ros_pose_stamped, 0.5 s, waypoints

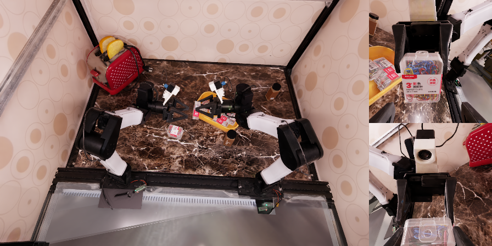R 283 -10 211, 0 100 -8, 85 -4 -52, 49. L 265 47 190, -10 -99 -7, -86 5 50, 71. Camera -185 45 917, 48 0 -88, 5 -100 2
right_pose: {position: {x: 0.2834, y: -0.0099, z: 0.2109}, orientation: {x: -0.640, y: -0.361, z: -0.331, w: 0.593}}
right_gripper: {position: 0.0491}
left_pose: {position: {x: 0.2654, y: 0.0473, z: 0.1903}, orientation: {x: 0.614, y: -0.397, z: 0.310, w: 0.608}}
left_gripper: {position: 0.0714}

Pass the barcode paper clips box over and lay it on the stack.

right_pose: {position: {x: 0.2834, y: -0.0099, z: 0.2109}, orientation: {x: -0.639, y: -0.361, z: -0.331, w: 0.593}}
right_gripper: {position: 0.0341}
left_pose: {position: {x: 0.2710, y: 0.0212, z: 0.1869}, orientation: {x: 0.625, y: -0.394, z: 0.326, w: 0.590}}
left_gripper: {position: 0.0722}
